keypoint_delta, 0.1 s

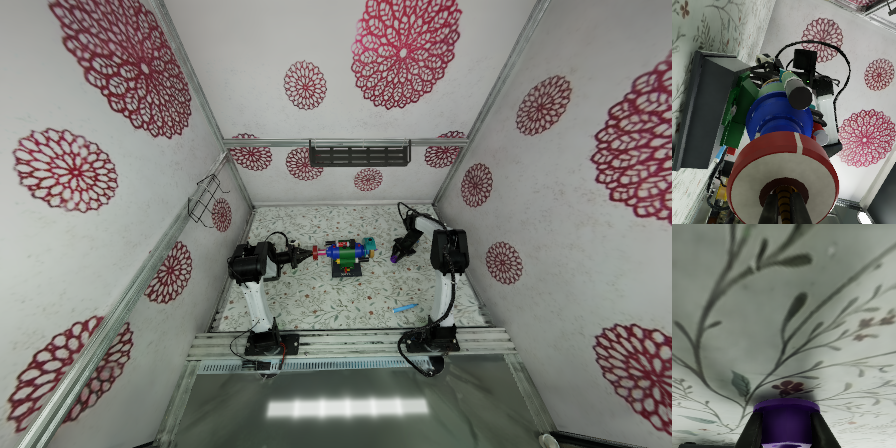R 299 858 508, -35 91 -21, 50 0 -86, 25. L -123 773 479, 98 -1 19, -7 -94 34, 7. Camera 878, 0 76 65, 100 0 0

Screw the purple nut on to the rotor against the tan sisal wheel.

R500474498508499489485502535 L500500500500506498499494502
